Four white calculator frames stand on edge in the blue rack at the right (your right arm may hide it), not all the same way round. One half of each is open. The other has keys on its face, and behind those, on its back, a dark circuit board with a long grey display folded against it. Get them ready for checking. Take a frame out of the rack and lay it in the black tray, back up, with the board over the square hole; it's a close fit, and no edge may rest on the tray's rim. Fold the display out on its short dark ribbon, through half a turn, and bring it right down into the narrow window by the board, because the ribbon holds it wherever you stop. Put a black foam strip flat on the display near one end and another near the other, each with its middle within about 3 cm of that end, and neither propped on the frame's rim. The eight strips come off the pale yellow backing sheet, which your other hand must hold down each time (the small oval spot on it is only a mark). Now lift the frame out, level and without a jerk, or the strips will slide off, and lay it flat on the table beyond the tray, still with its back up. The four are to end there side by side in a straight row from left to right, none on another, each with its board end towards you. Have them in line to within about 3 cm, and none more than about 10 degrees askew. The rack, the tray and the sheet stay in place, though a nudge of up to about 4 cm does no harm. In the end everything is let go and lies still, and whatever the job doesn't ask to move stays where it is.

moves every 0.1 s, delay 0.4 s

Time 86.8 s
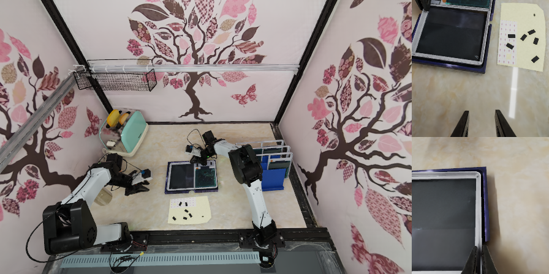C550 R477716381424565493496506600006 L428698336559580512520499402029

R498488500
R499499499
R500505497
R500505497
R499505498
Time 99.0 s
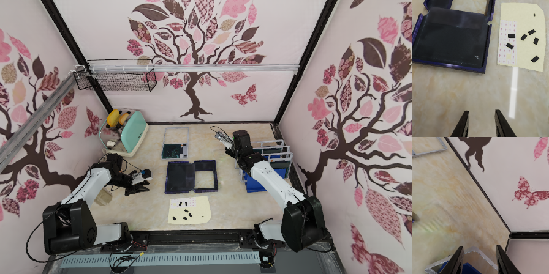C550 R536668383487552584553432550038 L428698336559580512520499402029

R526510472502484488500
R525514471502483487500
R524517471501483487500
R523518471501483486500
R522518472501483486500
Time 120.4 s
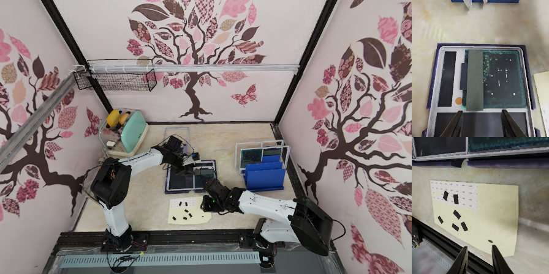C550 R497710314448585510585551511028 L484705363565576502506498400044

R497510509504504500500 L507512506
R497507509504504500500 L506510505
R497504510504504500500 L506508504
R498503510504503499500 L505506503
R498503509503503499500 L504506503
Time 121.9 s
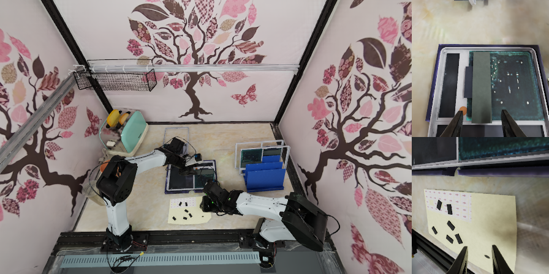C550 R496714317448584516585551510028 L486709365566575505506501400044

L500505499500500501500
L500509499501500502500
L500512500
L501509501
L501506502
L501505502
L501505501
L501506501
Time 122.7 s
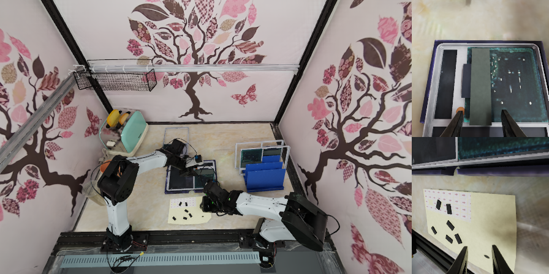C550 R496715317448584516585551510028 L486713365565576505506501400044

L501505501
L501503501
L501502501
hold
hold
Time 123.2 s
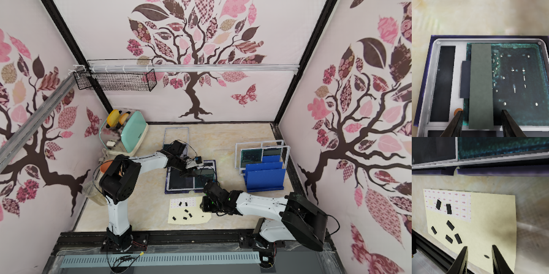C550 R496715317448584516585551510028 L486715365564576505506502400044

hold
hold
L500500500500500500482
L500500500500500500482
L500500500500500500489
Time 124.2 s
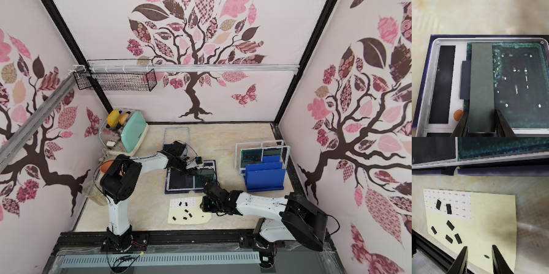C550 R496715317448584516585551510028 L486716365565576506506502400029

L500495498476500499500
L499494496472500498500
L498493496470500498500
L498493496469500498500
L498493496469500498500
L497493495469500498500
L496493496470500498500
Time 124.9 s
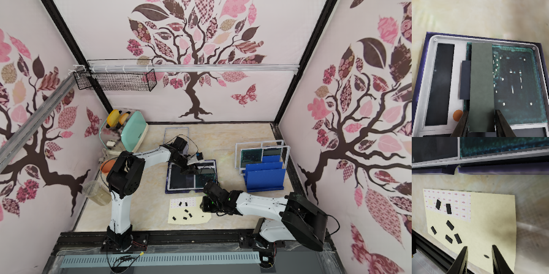C550 R496715317448584516585551510028 L488714366565574485506476403029

L496493497470500498500
L496494496477500499500
L496496494485500499500
L495497493492500500500
L496497494494500499500
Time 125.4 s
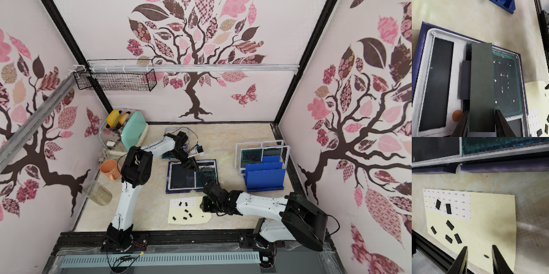C550 R496715317448584516585551510028 L488712368567565463506446416029

L496498494494500500500
L496498494494500500500
L496498494495500500500
L496498494495500500500
L498498496497500500500
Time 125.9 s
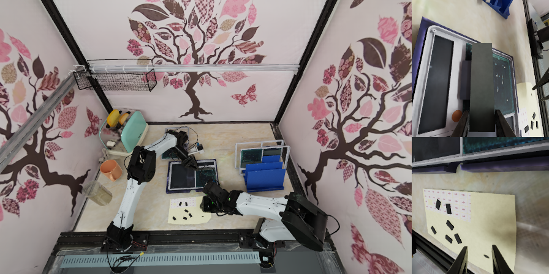C550 R496715317448584516585551510028 L488712368567561458505440420029

L499498498
L500499498
L500498498
L500498498
L500499498
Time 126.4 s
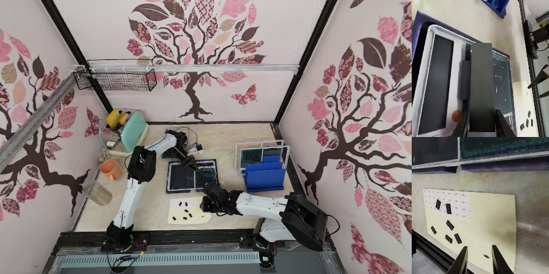C550 R496715317448584516585551510028 L487712367567559456505437423029

L500499498
L500498499
L500498499
L500499499
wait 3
L500496502505500500526
L500494505510500501526
L502494508519500501515
L505493515529500501500
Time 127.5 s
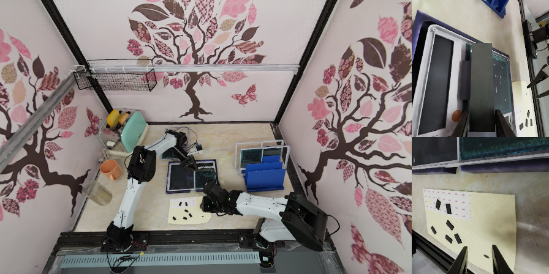C550 R496715317448584516585551510028 L487712367567559455505436423029

L511494518535500501500
L518494521537500500500
L523496524539500499500
L525497528541500498500
L525498530542499497500
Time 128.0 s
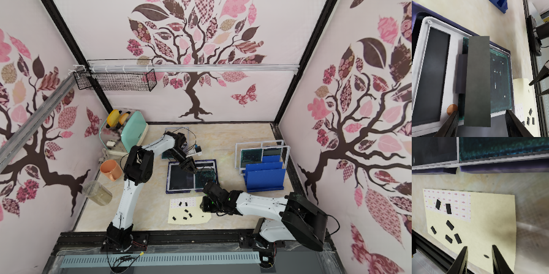C550 R496715317448584516585551510028 L486712364565567463507446416054

L525499531542499497500
L524498533542498497500
L523497533541498498500
L520492535538497497500
L517488538535497497500
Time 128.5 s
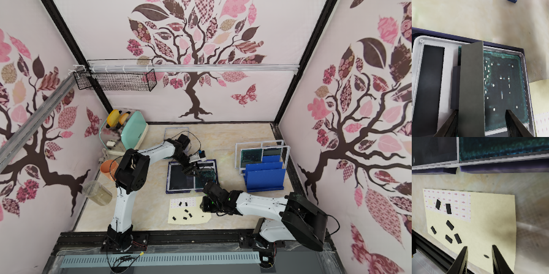C550 R496715317448584516585551510028 L491714364563576482504474403054

L513483539527497497500
L510479538522497497500
L506475539518497497500
L505471541517497497500
L506471543515498496500
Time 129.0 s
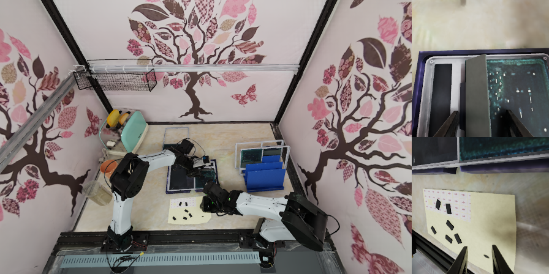C550 R496715317448584516585551510028 L495716367563578503502502400054

L504476544513499496500
L503484545511499497500
L503489544510499497500
L503492540510499497500
L504493535510500496500
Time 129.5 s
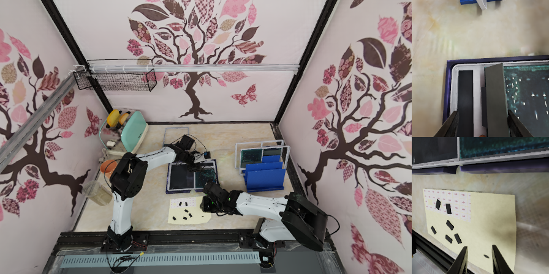C550 R496715317448584516585551510028 L496710375562578509504509400054

L505495531510500496500
L505496528510500495500
L506497525511500495500
L507498522511500495500
L508495522512501494500
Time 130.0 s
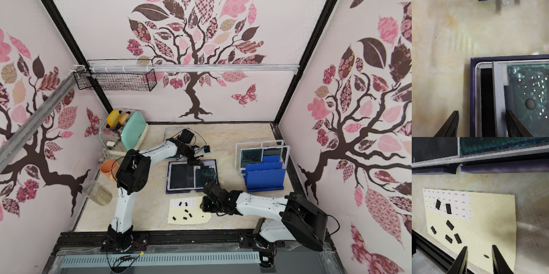C550 R496715317448584516585551510028 L495712383561579510504509400054

L509495521512500494500
L508496519512500494500
L508498518511500494500
L507499516510500495500
L507501514510500496500
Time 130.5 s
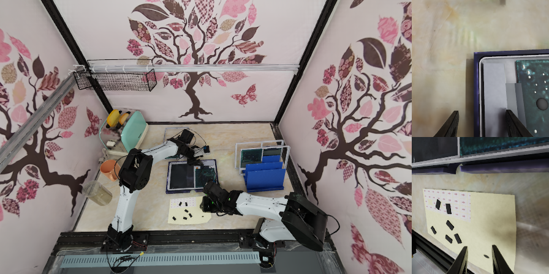C550 R496715317448584516585551510028 L494715384560579509504508400054

L506501514510500496500
L505501514510499496500
L504501514509499497500
L503502514509499498500
L502501515509498499500
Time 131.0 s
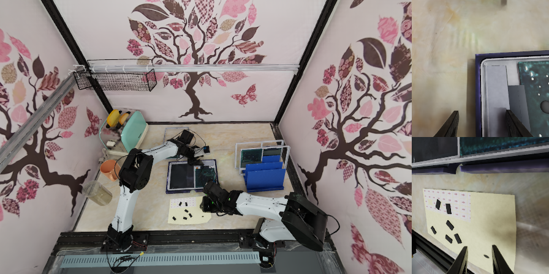C550 R496715317448584516585551510028 L495715385562577510504510401054

L502501515509498499500
L502501514509498500500
L501502514508498500500
R500503501500500500491 L501495507508498500475
R500507501500500500491 L501489499508498500475
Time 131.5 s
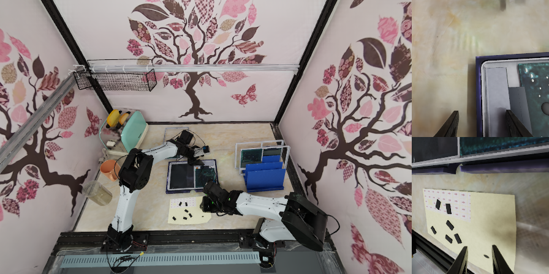C550 R496715317448584516585551510028 L496715385564576510503510401054

R500512501500500500494 L502484502509498500486
R499513501 L502479508509497500500
R497509503 L503470510508498499500
R495504505502500503500 L503461510508498498500
R494501505502500503500 L498460497507501498500
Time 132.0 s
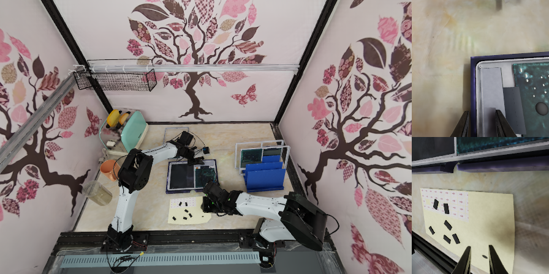C550 R497718316450585514587549509020 L495715383563577510503511401029

R494502505502500503500 L494460486508504496500
R495502504 L495462486509505495500
R496502504 L493469481508507494500
R496502504 L493474479507509493500
R496501504 L492478475506510493500
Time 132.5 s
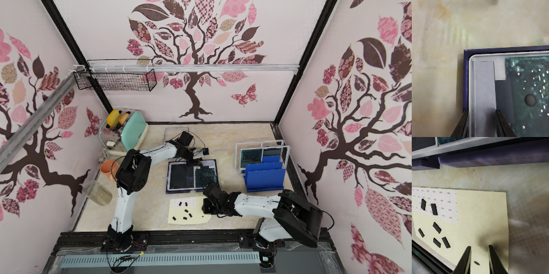C550 R497720316450585514586549509020 L492713378560580508503507400029

R496501504 L493476473506511492500
R496501504 L492474474507511491500
R496501503 L492475476507510491500
R496501503 L491477475507510491500
R496502503 L491479474506510491500
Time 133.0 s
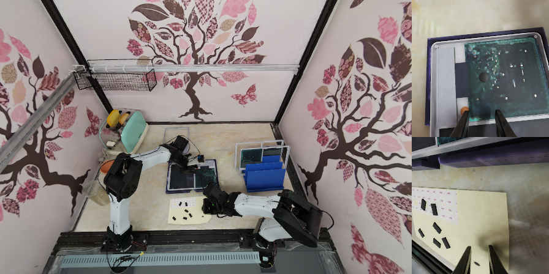C550 R497720316450585514586549509020 L485712362559581497493502400029

R496502504 L492480474506510492500
R496501504 L491481474506510492500
R496501504 L491482473506511492500
R496501504 L491484473505510492500
R496502504 L490485472505510492500
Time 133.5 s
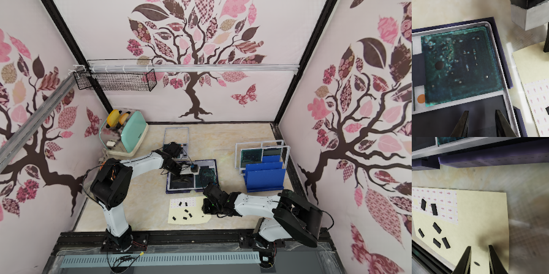C550 R497720316450585514586549509020 L477711347559580488483498402029

R496502504 L489485471504510492500
R496502504 L490486472504510492500
R496501504 L492490476505509492500
R496501503 L494493480505508492500
R496502503 L496495485505507492500
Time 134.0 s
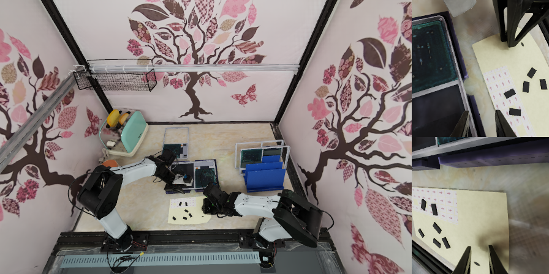C550 R497720316450585514586549509020 L471711334558579479473494404029

R496501504 L500494493506505492500
R496502504 L504496500507503492500
R496501504 L506498505507502492500
R496501504 L508499509508501492500
R496502504 L509500512508501492500
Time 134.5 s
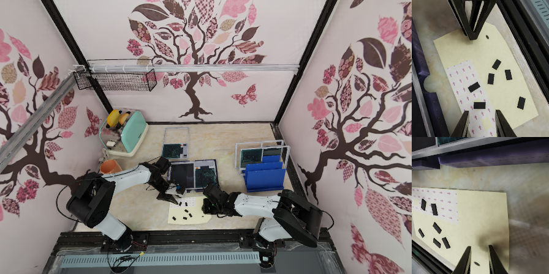C550 R497720316450585514586549509020 L465712322556578471465491407029

R496501504 L509501512508501492500
R496502503 L509503512508501492500
R496501504 L509504511507501492500
R496501504 L510501512507501492500
R496502504 L510498513507500492500
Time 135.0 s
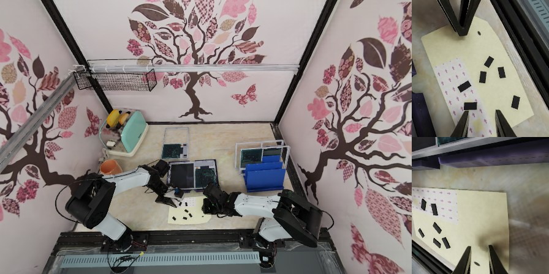C550 R497720316450585514586550509020 L464714321556577470463491407029

R496501503 L510495513507500492500
R496502503 L509494512507500493500
R496501504 L509494512507500493500
R496501504 L509494512507500493500
R496501504 L508494511506500494500
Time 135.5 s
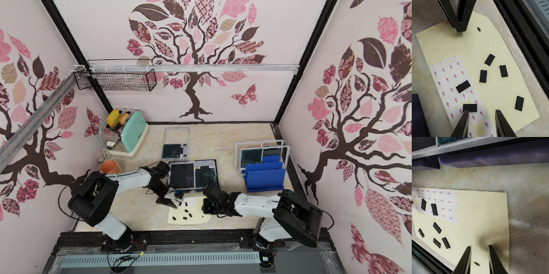C550 R497720316450585514586550509020 L464717320556577470463491408029

R496501504 L506495509505500495500
R496501504 L504496506504500497500
R496501504 L502497503503500498500
R496501503 L501497501
R496501504
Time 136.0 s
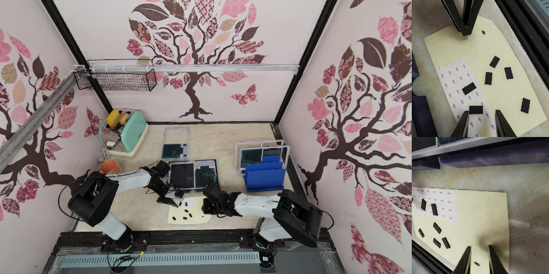C550 R497720316450585514586550509020 L466716322559576473463496407029

R496501504
R496502504
R496501503
R496502504 L499506499
R496502504 L499510499
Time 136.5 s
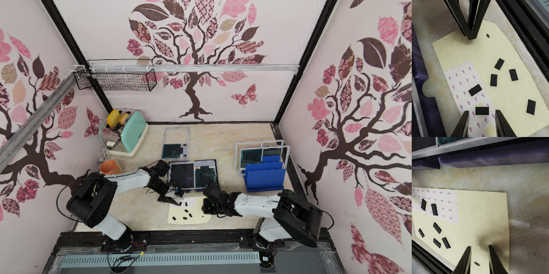C550 R497720316450585514586550509020 L466715323561575475463499407029

R496501504 L499513499
R496501503 L499511499
R496502504 L499512500
R496502504 L499513500
R496502504 L499513499
R496501504 L499513499
R496501504 L500512499
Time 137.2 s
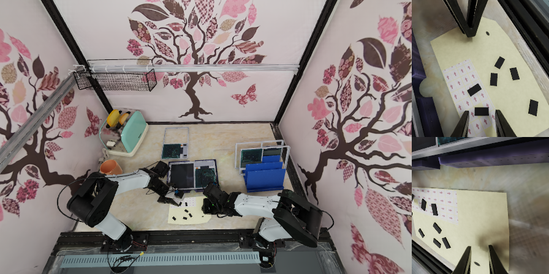C550 R497720316450585514586550509020 L466717323562575476463501407029

R496502504 L500511500
R496502503 L499510499
R496502504 L499508499
R496501504 L499507498
R496501504 L499507498
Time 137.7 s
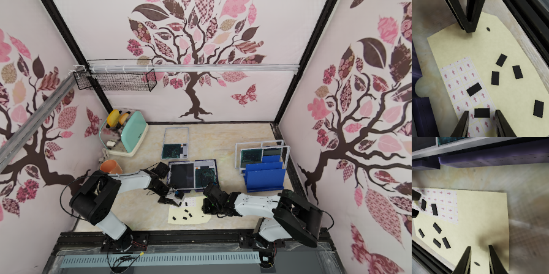C550 R497720316450585514586550509020 L466720323562575476463501407029

R496501503 L499507498497501502500
R496502504 L499507498497501502500
R496502504 L499505498
R496502504 L499503499
R496502504 L499503500
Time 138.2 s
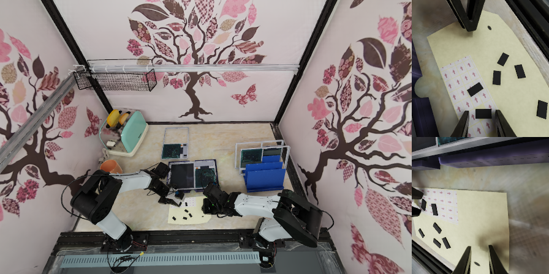C550 R497720316449585514586550509020 L466721323562575475463500407029

R496501504 L499503500
R496501504 L499503500
R496501503 L499503500500500502484
R496501503 L499503500500500502484
R496502504 L498503498499500502492
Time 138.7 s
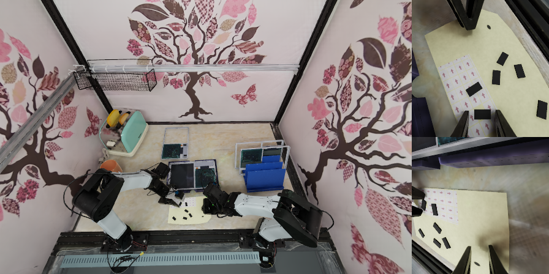C550 R497720316449585514586550510020 L466721323562574474463499407029

R496501504 L497503497499500502495
R496502504 L497498497499500502495
R496501504 L497494497499500502495
R496501504 L497485497499500502506
R496501504 L498476498
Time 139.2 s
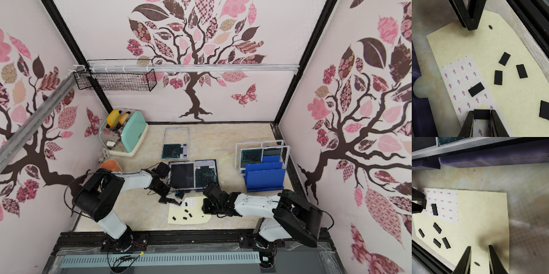C550 R497720316449585514586550510020 L467721324562574475463500407018

R496501504 L499468500
R496501504 L502461503503500498500
R496502503 L504462506503500498500
R496502503 L506465507503499498500
R496502504 L514474519503496499500
R496501504 L521481528503493499500
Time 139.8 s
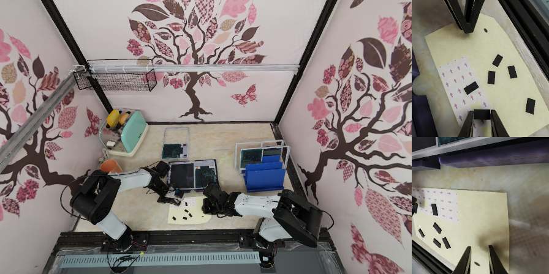C550 R497720316449585514586550510020 L466715323560575473463496407018

R497502504 L523486531502492499500
R496501504 L525492536502491499500
R496502504 L527493540503490498500
R496501503 L527491540504490497500
R496502503 L529490543504489497500
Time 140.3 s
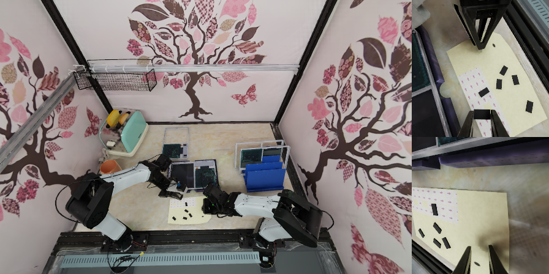C550 R497720316449585514586550510020 L470708329560576476466497406018

R496502504 L530489545504489497500
R497502504 L529489543505490497500
R497502504 L529489543505489497500
R496501504 L530489543505489497500
R496501503 L529489542504489497500
